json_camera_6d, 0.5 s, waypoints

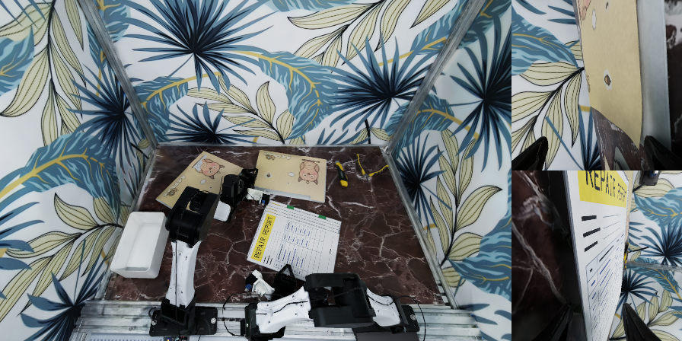R 100 336 808, 28 -45 84, 13 -85 -50, 50. L -8 39 1041, 50 -43 75, -17 80 57, 92. Camera 896, -1 -62 -79
{"right": {"position": [0.100, 0.336, 0.808], "rotation": [-0.950, -0.254, 0.183, 0.132, -0.854, -0.503], "gripper": 0.050}, "left": {"position": [-0.008, 0.039, 1.041], "rotation": [0.850, 0.414, -0.326, -0.171, 0.802, 0.572], "gripper": 0.092}}

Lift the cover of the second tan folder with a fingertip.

{"right": {"position": [0.100, 0.335, 0.808], "rotation": [-0.950, -0.252, 0.184, 0.130, -0.855, -0.502], "gripper": 0.050}, "left": {"position": [-0.004, 0.022, 1.052], "rotation": [0.850, 0.413, -0.326, -0.172, 0.804, 0.569], "gripper": 0.092}}
